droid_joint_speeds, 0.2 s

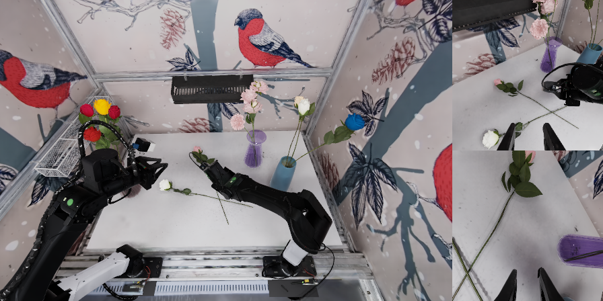R joints 49 93 66 -25 29 -17, 333 -45 145, 70 9 -71, 60 -60 52, 26. L joints -25 53 74 -46 11 6, 248 154 368, 72 -54 -43, -60 -80 -1, 30. Camera -120 -74 871, 64 1 -77, -1 -100 -2

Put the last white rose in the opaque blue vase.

[-0.03, 0.75, 1.17, -1.12, -0.80, -0.28, 0.73, 0.00, 0.00, 0.00, 0.00, 0.00, 0.00, 0.68]
